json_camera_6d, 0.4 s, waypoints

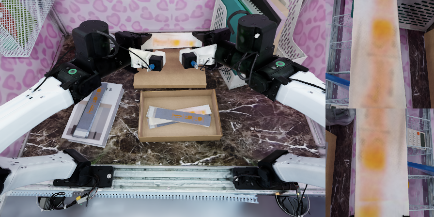R 98 -194 566, -60 -50 63, -4 -76 -64, 36. L -42 -189 570, 65 -51 57, 2 75 66, 42. Camera 713, -4 -49 -87
{"right": {"position": [0.098, -0.194, 0.566], "rotation": [-0.802, 0.408, -0.436, -0.038, -0.763, -0.645], "gripper": 0.036}, "left": {"position": [-0.042, -0.189, 0.570], "rotation": [0.762, 0.414, -0.498, 0.019, 0.754, 0.656], "gripper": 0.042}}

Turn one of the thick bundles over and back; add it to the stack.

{"right": {"position": [0.101, -0.119, 0.621], "rotation": [-0.802, 0.062, -0.594, -0.001, -0.995, -0.103], "gripper": 0.025}, "left": {"position": [-0.040, -0.114, 0.623], "rotation": [0.743, 0.071, -0.665, -0.006, 0.995, 0.100], "gripper": 0.025}}
